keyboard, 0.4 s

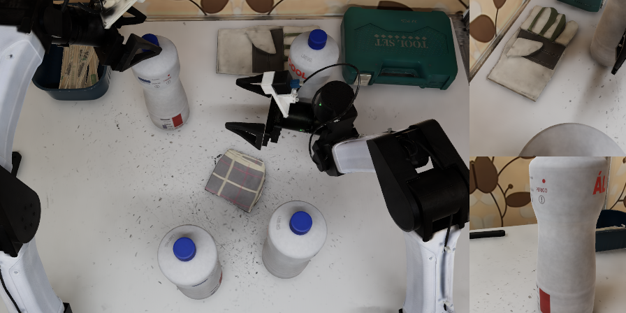R -1 715 422, -98 -4 20, 20 2 98, 90. L -159 597 493, 71 60 36, 43 3 -90, 68. Camera 854, -1 92 40, 100 1 0

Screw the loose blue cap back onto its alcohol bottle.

R> x1 L> a14 r16 s8
